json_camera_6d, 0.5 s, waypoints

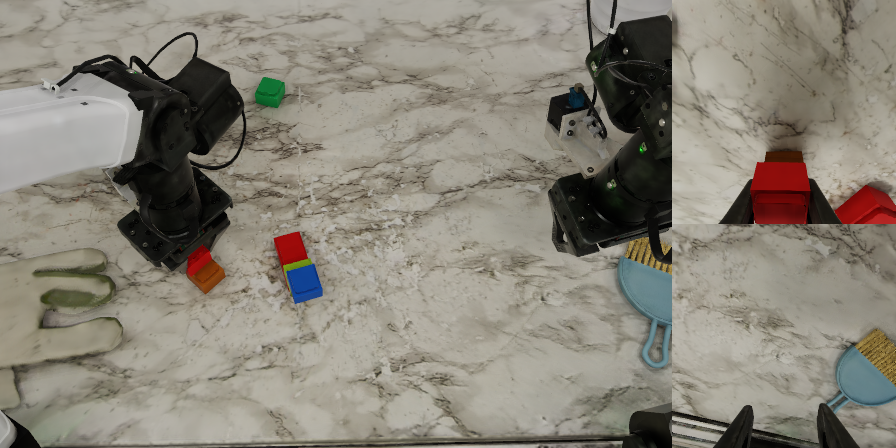R 246 9 662, -5 38 92, 95 -25 16, 48. L -161 32 740, 0 52 86, 69 -62 38, 31. Camera 697, 0 -52 -86
{"right": {"position": [0.246, 0.009, 0.662], "rotation": [-0.294, -0.889, 0.350, 0.955, -0.254, 0.155], "gripper": 0.048}, "left": {"position": [-0.161, 0.032, 0.740], "rotation": [-0.724, -0.591, 0.356, 0.690, -0.619, 0.376], "gripper": 0.031}}

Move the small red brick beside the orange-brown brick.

{"right": {"position": [0.246, 0.009, 0.662], "rotation": [-0.294, -0.889, 0.352, 0.955, -0.254, 0.155], "gripper": 0.047}, "left": {"position": [-0.161, 0.033, 0.745], "rotation": [-0.737, -0.579, 0.349, 0.676, -0.628, 0.385], "gripper": 0.020}}
